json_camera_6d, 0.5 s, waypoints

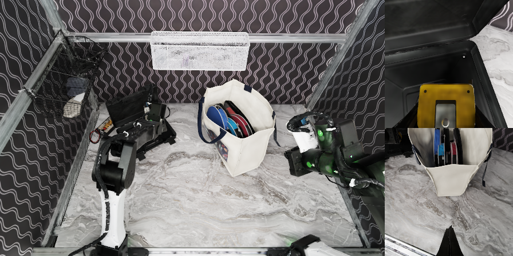R 279 78 650, -23 -1 97, 94 -26 22, 0. L -185 -10 1049, -23 -5 97, 94 -27 20, 57. Camera 888, 1 -62 -78
{"right": {"position": [0.279, 0.078, 0.650], "rotation": [-0.253, -0.965, -0.068, 0.941, -0.262, 0.216], "gripper": 0.000}, "left": {"position": [-0.185, -0.010, 1.049], "rotation": [-0.247, -0.963, -0.110, 0.942, -0.265, 0.203], "gripper": 0.057}}

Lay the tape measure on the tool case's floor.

{"right": {"position": [0.279, 0.079, 0.650], "rotation": [-0.261, -0.963, -0.069, 0.937, -0.269, 0.220], "gripper": 0.001}, "left": {"position": [-0.197, 0.002, 1.087], "rotation": [-0.251, -0.960, -0.124, 0.932, -0.274, 0.235], "gripper": 0.040}}
